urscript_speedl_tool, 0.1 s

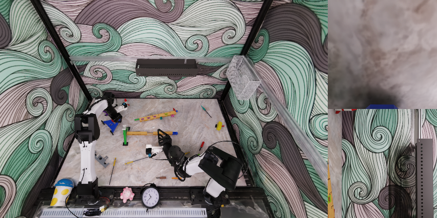R -21 712 426, -45 -1 89, -1 -100 -2, 49. L -339 869 641, 15 98 14, 70 0 -71, 55. Camera 896, 1 76 65, 100 -1 0

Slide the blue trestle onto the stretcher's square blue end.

speedl(in_tool([0.000, 0.000, 0.000, 0.00, 0.00, 0.00]), a=5) # right
rq_move(118) # right
speedl(in_tool([0.000, 0.000, 0.000, 0.00, 0.00, 0.00]), a=5) # left
rq_move(104) # left
